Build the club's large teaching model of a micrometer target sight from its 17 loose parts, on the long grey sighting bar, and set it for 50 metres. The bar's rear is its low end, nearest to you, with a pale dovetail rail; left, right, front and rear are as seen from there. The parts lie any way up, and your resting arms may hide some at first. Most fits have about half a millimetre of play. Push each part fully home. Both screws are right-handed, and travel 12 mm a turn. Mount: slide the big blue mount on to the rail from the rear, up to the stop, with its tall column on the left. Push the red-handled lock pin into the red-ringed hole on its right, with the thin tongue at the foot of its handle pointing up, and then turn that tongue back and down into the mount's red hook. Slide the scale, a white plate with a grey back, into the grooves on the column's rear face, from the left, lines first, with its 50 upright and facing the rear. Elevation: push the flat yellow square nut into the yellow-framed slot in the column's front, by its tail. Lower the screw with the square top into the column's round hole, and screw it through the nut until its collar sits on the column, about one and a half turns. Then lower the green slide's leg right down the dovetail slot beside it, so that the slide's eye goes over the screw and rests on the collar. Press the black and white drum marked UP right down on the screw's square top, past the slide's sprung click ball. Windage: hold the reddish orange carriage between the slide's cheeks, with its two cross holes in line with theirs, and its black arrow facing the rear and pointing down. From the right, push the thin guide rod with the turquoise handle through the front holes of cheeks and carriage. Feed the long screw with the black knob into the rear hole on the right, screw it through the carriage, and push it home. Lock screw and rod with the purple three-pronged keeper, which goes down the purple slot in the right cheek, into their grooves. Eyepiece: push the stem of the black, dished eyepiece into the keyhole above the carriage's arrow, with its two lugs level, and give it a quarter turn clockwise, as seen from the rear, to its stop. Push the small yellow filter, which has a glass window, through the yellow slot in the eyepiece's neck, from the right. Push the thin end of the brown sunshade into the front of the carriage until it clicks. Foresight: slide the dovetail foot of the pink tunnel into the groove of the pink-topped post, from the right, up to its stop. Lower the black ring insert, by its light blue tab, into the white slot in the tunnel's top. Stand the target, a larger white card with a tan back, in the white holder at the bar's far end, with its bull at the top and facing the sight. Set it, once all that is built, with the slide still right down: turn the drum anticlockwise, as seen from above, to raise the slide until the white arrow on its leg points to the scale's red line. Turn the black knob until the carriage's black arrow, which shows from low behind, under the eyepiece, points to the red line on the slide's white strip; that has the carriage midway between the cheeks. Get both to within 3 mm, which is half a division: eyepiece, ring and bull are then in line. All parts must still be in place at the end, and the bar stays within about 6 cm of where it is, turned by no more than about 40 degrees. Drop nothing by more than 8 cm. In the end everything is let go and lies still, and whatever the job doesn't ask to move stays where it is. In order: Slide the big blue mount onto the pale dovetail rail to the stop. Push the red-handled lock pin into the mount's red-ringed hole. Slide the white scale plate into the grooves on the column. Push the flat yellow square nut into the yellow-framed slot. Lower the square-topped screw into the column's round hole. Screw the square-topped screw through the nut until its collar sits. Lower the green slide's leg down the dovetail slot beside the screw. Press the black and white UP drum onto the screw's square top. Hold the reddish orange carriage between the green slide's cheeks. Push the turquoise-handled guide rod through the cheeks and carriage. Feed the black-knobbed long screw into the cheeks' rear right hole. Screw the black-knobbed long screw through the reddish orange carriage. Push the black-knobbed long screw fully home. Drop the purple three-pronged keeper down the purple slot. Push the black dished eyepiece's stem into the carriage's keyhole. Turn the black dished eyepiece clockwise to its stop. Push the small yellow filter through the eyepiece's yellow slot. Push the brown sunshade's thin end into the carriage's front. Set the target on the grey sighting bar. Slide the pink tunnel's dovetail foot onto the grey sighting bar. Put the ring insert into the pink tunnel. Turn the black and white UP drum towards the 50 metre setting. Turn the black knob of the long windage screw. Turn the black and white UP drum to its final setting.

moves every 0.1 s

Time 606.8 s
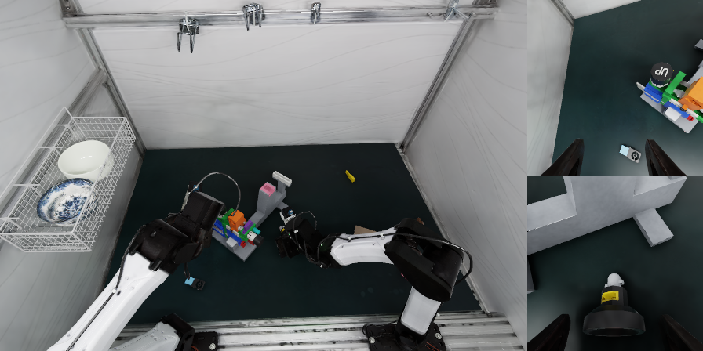C551 R518717359468572562589500546082 L450659337476571567596528505060

R500500500499500500460
R500500500499500500460
R500500500499500500471
R501502499499500499487
R501502499499500499487
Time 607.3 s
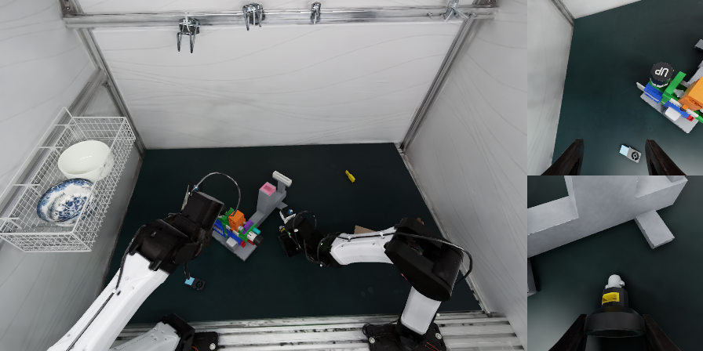C551 R518716359467572561589501546048 L450659337476571567596528505060

R502501499499500499487
R502501499
R501501499
R501501499
R502501499
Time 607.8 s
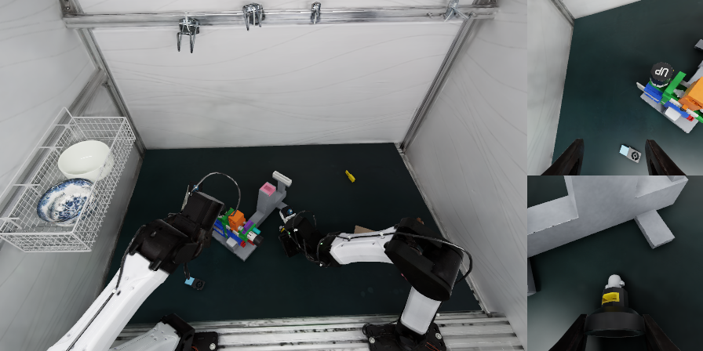C551 R518716359467572561589501547048 L450659337476571567596528505060

R501501499
R501501499
R501501499
R502501499
R501501499
R501501499
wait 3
R501490497 L504501501500499497500
R502478496 L507502501501498494500
R502467486 L511504502502497490500
R500457479500500502490 L515506503502496486500
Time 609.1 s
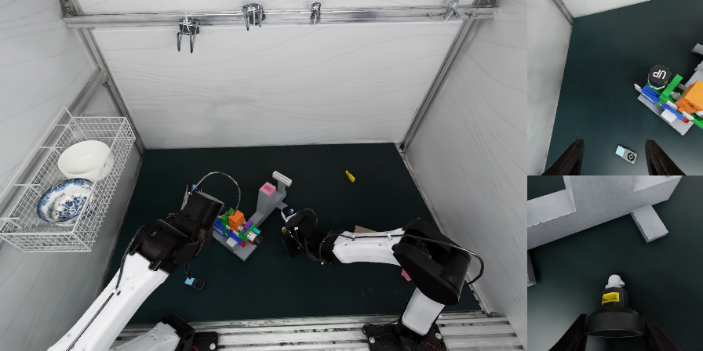C551 R520715357470575559589499547048 L451659338477571567597525507060

R497457480501501504490 L514507503502496486500
R499467472498502504490 L515509502501496486500
R505479465495505503490 L516510501501496486500
R511487458493507502490 L517510501501496485500
R509491469495506502490 L513508500501497488500
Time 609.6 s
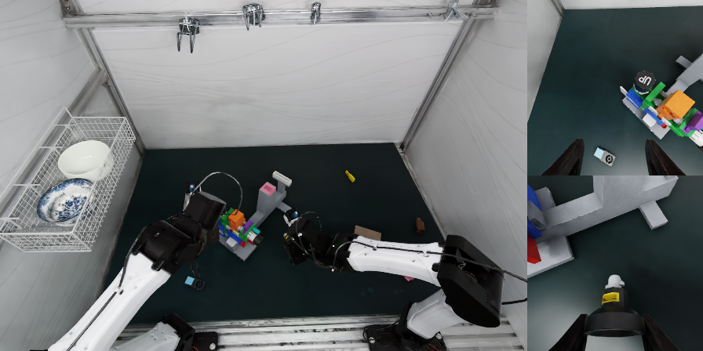C551 R520703346468577555588504547048 L455661339484571568599509513060

R515492470494508501490 L512507500501497489500
R520492470492509501490 L513506500501497488500
R523488462491509502490 L514507500500497487500
R518490472494507502490 L511507500500498490500
R497492478497501502490 L510507500499498492500
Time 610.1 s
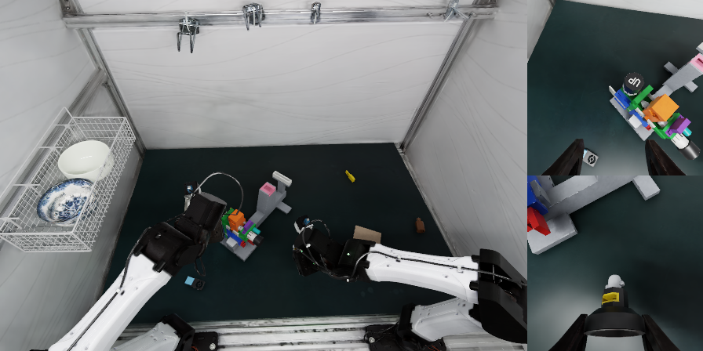C551 R527699333470582548591509540048 L459662340491571569598495518060

R478496482499494502490 L509507499500498493500
R466494482501490503490 L509506499499499493500
R456493488504488505490 L507506499499500495500
R450494492506487506490 L505505499499500496500
R450496494507487506490 L504505499
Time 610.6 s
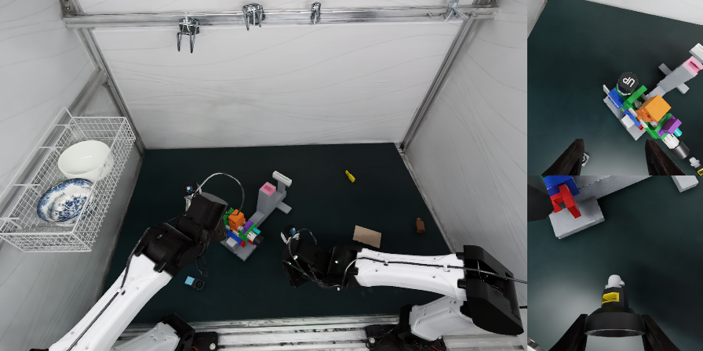C551 R518700327467584544587508549048 L460662340494572570598490519060

R447497493509487507490 L503505498
R445497492510486508490 L502505498
R454494495509489508490 L501504498
R455495495510490508490 L501502499
R454496493511490508490
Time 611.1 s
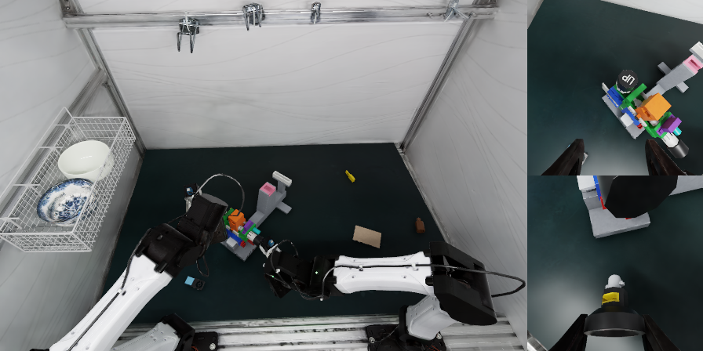C551 R504705322459581542577506564048 L461663340495572569597488520060

R450500489511489508490
R452502488511489508490
R464496494509493508490
R468493496509494508490
R469492496508495508490
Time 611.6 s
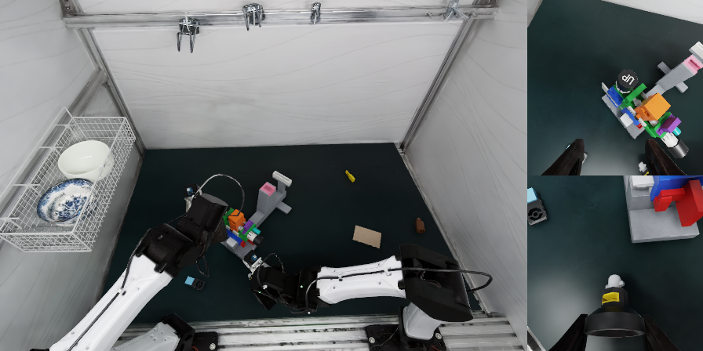C551 R493711317453579541568502573048 L461663340495572569597488520060

R469494494508495508490
R473497493507495507490
R477496495506497507490
R479495498506498507490
R480495498505498506490
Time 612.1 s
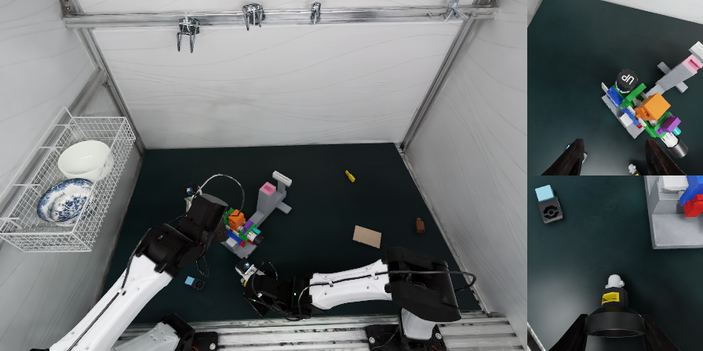C551 R489714314450577540564501577048 L461663340495572569597488520060

R481495497505498506490
R481495496505498506490
R481495496505498507490
R483493498505499506490
R485492499504500506490
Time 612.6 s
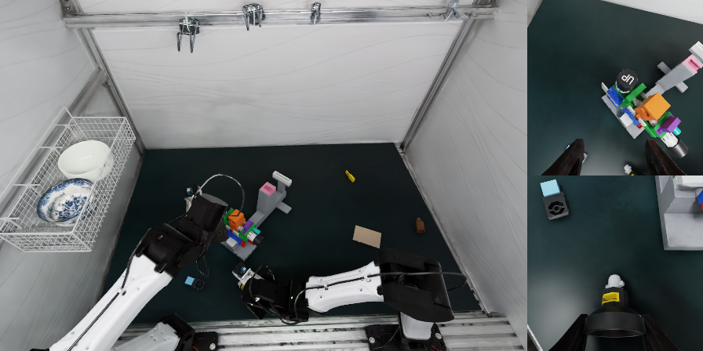C551 R487716313449576540562500578048 L461663340495572569597488520060

R486490500504500506490
R487490500504500506490
R487490500504500506490
R487490500504500506490
R489492500503500505490
R492494501502500504490
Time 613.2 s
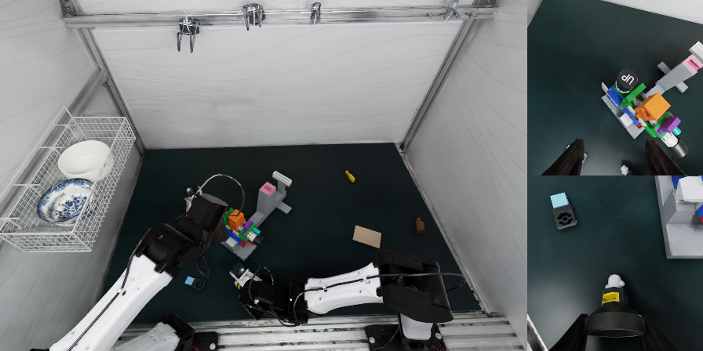C551 R484714313446573542562500578048 L461663340495572569597488520060

R496497501
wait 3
R501501499
R501501499
R501501499
R501501499
R501501499
hold
hold
R502504500
R502507500
R502510500
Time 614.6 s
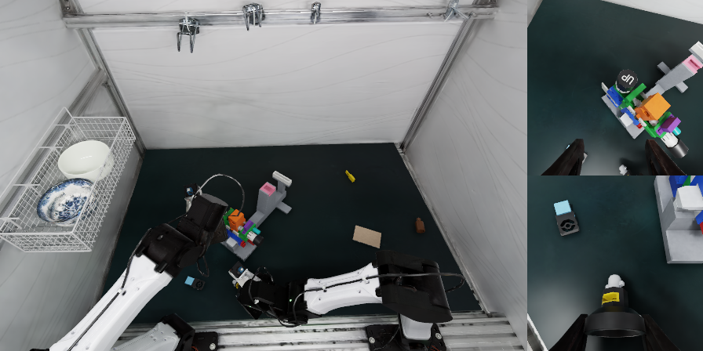C551 R483713313445572543562501578048 L461663340495572569597488520060

R502511500
R502511500
R502510500
R503509499
R504507499
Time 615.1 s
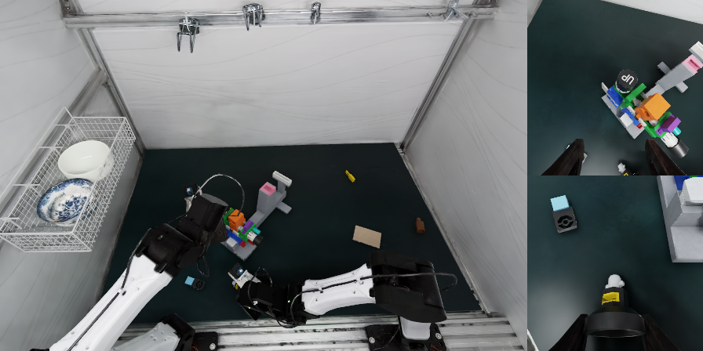C551 R483715313445572543562501578048 L461663340495572569597488520060

R504506499
R504505499
R504505499
R505506499
R504505499
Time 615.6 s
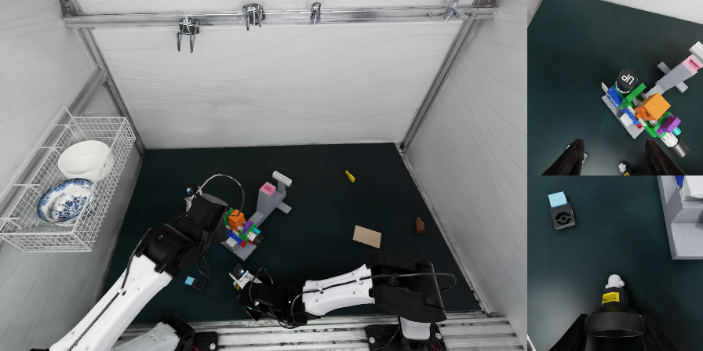C551 R483716313445572543562501578048 L461663340495572569597488520060

R501502500
R502502500
R502502500
R502502500
R502502500
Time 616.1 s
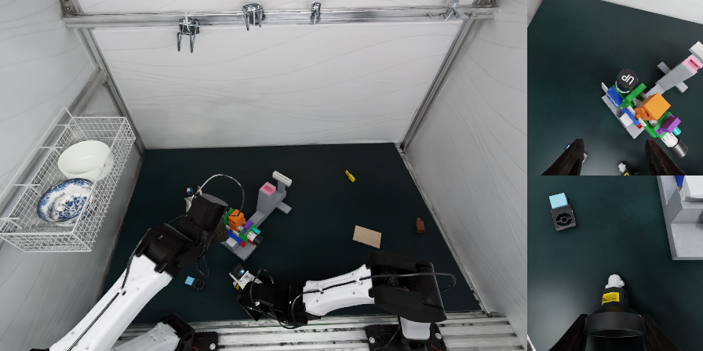C551 R483716313445571543562501578048 L461663340495572569597488520060

R502502500
R502502500
R502502500
R502502500
R502502500
R502502500500500499528
R502502500500500499528
R501501500500500499520
R498498500
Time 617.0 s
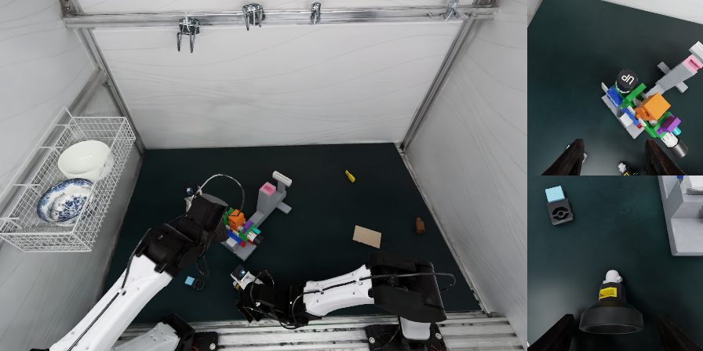C551 R484718313446572543562500578074 L461663340495572569597488520060

R497497500
R497497501
R500491497 L503506497496499498500
R504485494 L505511493493497496500
R508480491 L504519487486494494507
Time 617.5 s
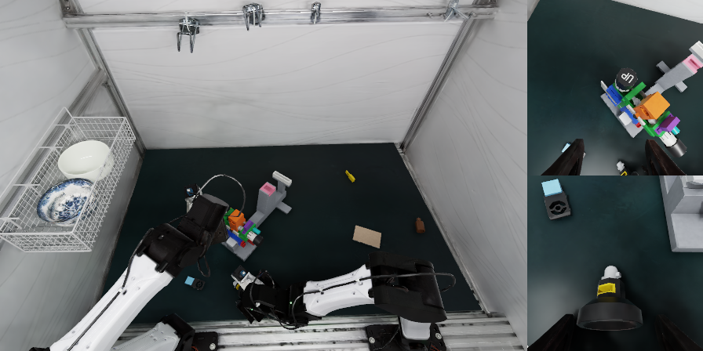C551 R485718313447573543562499578075 L461664339495573568597487521060

R511474489500500503500 L502525481480491493507
R514473489501501504500 L502530478477489493510
R517477491501502503500 L503530477476488493506
R520482493501503502500 L508533479477487493509
R522484494501503501500 L513536480477486493507
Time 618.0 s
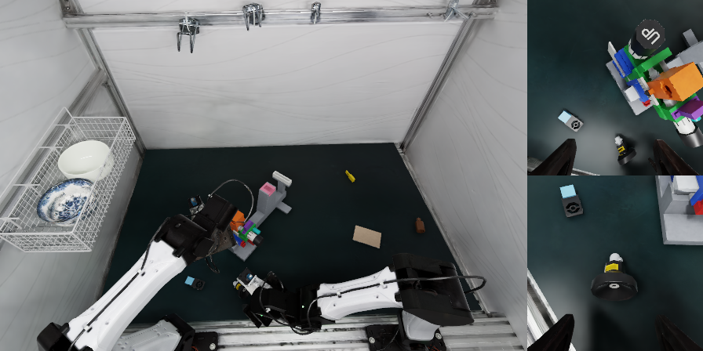C551 R491712308446573541560500580075 L464677333494589546592487537076

R517487497501503501500 L511527484483488494500
R516487498502503502500 L513529483484488494505
R517487498502504502500 L516532480484487494505
R516489498502503502500 L514528483486489496500
R516486499502504502500 L517529482486488496500
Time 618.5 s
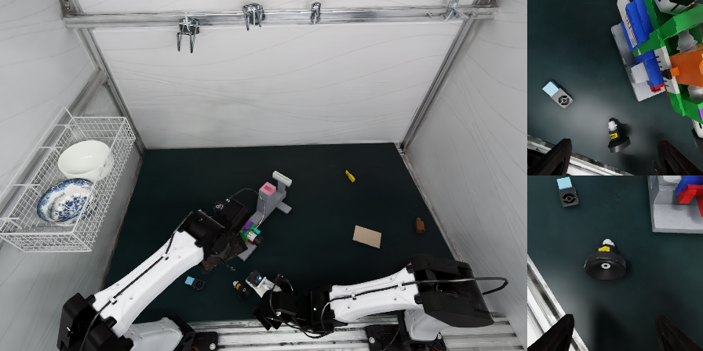C551 R496710307447574542560499580075 L470688328495596529586489550082

R518487499502504502500 L520528481487486494500
R523488499502504502500 L522529477486485494500
R525489499502504502500 L521528476486484494500
R527489500502504502500 L517522478488484495500
R528490501503504502500 L514518480489485496500
